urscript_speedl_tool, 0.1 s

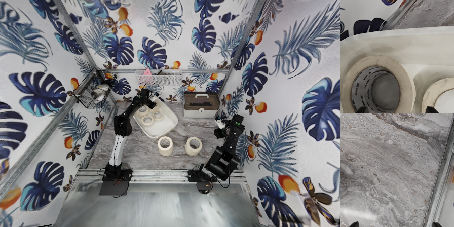R 370 728 413, 0 91 42, 96 -12 27, 64. L -167 757 754, 32 76 57, 67 25 -70, 52. Camera 891, 0 77 64, 100 0 0

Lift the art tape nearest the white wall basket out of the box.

speedl(in_tool([0.000, 0.000, 0.000, 0.00, 0.00, 0.00]), a=5) # right
rq_move(77) # right
speedl(in_tool([-0.025, 0.008, 0.099, 0.01, 0.02, 0.00]), a=5) # left
rq_move(111) # left
